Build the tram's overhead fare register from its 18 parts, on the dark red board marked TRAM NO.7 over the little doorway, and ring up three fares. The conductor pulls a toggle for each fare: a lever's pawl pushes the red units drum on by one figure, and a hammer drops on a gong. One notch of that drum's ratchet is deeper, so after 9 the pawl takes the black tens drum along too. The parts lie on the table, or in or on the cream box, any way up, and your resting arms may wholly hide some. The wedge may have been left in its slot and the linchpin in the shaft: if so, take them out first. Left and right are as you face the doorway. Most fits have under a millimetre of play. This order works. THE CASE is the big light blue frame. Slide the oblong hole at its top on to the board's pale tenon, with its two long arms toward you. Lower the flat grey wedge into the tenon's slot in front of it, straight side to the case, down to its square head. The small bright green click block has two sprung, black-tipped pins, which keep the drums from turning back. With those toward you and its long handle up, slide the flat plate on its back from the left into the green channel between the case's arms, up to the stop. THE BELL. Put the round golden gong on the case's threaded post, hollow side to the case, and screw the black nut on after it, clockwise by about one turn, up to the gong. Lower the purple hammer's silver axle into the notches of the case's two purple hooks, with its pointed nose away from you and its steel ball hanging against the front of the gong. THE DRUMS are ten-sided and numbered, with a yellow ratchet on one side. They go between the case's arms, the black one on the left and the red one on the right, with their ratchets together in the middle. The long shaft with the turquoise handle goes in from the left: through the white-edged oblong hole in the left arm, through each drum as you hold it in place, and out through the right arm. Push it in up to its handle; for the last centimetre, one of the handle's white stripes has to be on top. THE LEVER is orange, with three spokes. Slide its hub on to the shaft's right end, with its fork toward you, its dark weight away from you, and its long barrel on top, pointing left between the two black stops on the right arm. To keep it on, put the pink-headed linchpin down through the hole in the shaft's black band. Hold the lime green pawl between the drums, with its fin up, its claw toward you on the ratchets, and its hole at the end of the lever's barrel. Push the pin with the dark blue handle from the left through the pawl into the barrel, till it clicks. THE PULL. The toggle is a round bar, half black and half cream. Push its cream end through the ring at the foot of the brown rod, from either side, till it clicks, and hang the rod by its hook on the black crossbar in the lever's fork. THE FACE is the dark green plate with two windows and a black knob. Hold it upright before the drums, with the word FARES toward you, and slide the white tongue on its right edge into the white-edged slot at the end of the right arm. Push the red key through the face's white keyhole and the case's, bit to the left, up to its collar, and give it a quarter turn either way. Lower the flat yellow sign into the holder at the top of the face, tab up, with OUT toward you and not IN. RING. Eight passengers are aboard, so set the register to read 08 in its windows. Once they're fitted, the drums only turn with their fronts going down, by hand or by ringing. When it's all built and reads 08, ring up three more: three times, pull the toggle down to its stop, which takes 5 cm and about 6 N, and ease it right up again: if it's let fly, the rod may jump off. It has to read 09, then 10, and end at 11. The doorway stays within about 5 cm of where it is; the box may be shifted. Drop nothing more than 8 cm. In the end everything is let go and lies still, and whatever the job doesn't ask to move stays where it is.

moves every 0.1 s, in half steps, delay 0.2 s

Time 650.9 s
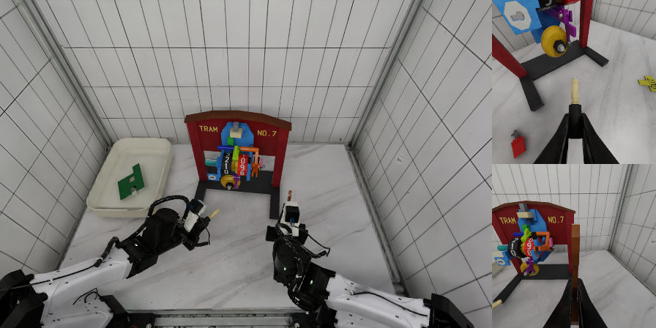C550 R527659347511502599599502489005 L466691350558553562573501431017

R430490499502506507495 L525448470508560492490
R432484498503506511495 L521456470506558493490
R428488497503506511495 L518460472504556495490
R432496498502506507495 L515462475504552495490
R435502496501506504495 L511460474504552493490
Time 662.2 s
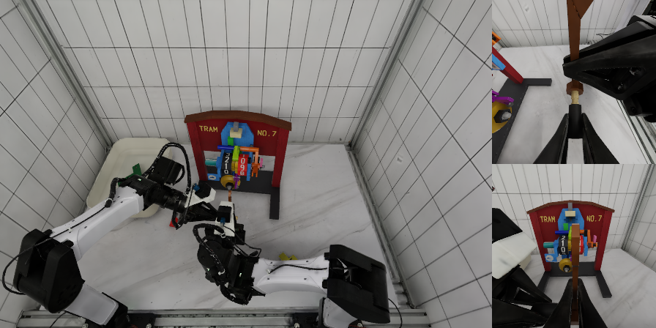C550 R489659347512502599599502488005 L478671345586550490490497401017

L515502498
L518502497499498502490
L513502497
L509502498
L504502499
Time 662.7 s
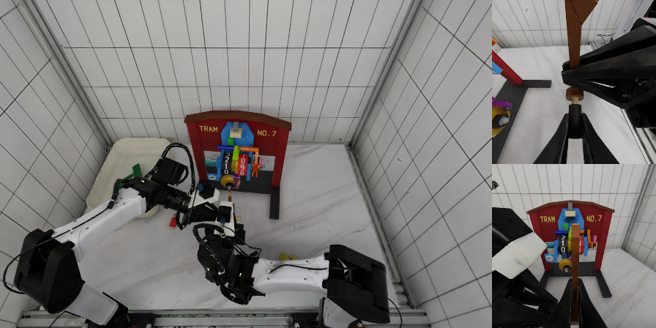C550 R489659347512502599599502488005 L480671344586549490490497401017

hold
hold
hold
hold
hold
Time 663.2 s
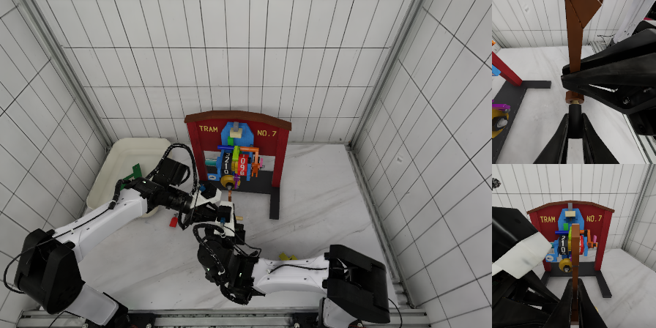C550 R489659347512502599599502488005 L481671344586550490491496400017

hold
R494500500500496500495 L502500499500502500490
R490500499500494500495 L507498498502504501490
R486500498500492500495 L511494497502506501490
R482500497502490501495 L516492496502508501490
R486500498501494502495 L518492497502508501490
R486502498501494502495 L519494497502508501490
